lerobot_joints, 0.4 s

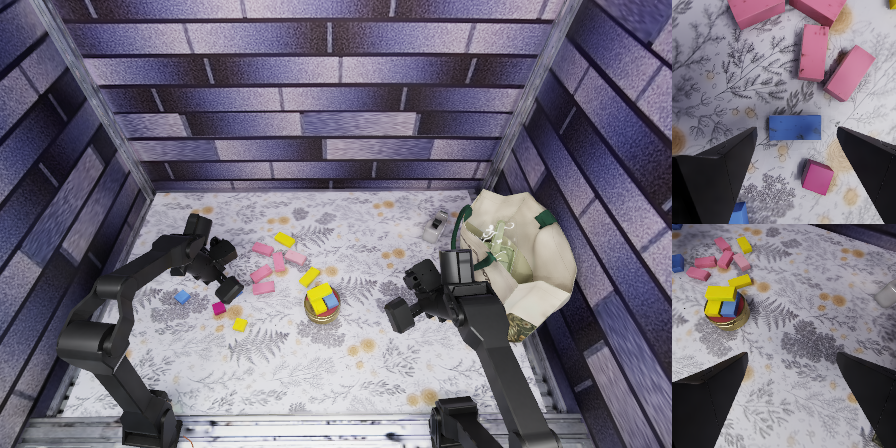R joints 5 55 49 -48 -16 -19, 249 -235 173, 54 33 -78, 50 -87 -2, 82. L joints -7 101 67 -40 12 36, 361 228 50, 23 -24 -94, -70 -71 1, 74. Camera -129 -65 888, 64 0 -77, -1 -100 0
{"right_j1.pos": 5.3, "right_j2.pos": 54.7, "right_j3.pos": 49.1, "right_j4.pos": -48.1, "right_j5.pos": -15.9, "right_j6.pos": -19.1, "right_grip.pos": 95, "left_j1.pos": -6.5, "left_j2.pos": 101.1, "left_j3.pos": 66.5, "left_j4.pos": -40.4, "left_j5.pos": 12.2, "left_j6.pos": 36.4, "left_grip.pos": 86}

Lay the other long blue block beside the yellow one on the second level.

{"right_j1.pos": 5.3, "right_j2.pos": 54.7, "right_j3.pos": 49.1, "right_j4.pos": -48.1, "right_j5.pos": -15.9, "right_j6.pos": -19.1, "right_grip.pos": 95, "left_j1.pos": -6.7, "left_j2.pos": 103.7, "left_j3.pos": 62.5, "left_j4.pos": -33.7, "left_j5.pos": 12.2, "left_j6.pos": 36.4, "left_grip.pos": 80}
